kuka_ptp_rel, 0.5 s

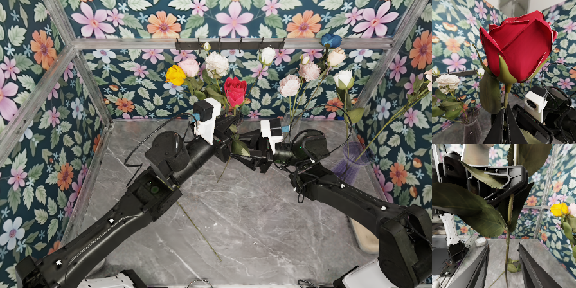R joints 29 88 59 49 -57 14, 296 14 368, 5 98 17, 100 -6 5, 46. L joints -41 70 69 11 4 -4, 300 21 462, 69 -71 17, -72 -69 4, 4. Camera -119 61 886, 63 0 -77, 0 -100 0

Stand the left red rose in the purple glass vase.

R: PTP_REL {A1 0.14, A2 -0.12, A3 -0.16, A4 -0.25, A5 0.39, A6 -0.08}
R: GRIP(46.4)
L: GRIP(0.0)
